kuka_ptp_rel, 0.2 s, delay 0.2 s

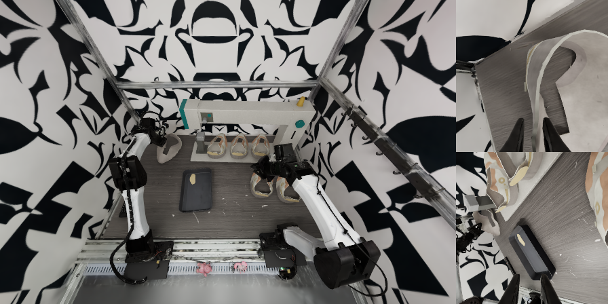R joints 7 64 60 -49 -26 62, 281 -197 224, 49 50 -72, -53 -49 -70, 20. L joints 7 139 127 -41 -2 35, 612 359 100, 57 8 -82, -39 -85 -35, 19. Camera -71 -41 802, 62 -5 -78, -7 -100 1

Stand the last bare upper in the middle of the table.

R: PTP_REL {A1 0.18, A2 3.40, A3 4.79, A4 -2.38, A5 -4.70, A6 0.47}
R: GRIP(25.7)
L: PTP_REL {A1 0.01, A2 0.08, A3 0.35, A4 -0.30, A5 0.10, A6 -0.04}
L: GRIP(0.0)
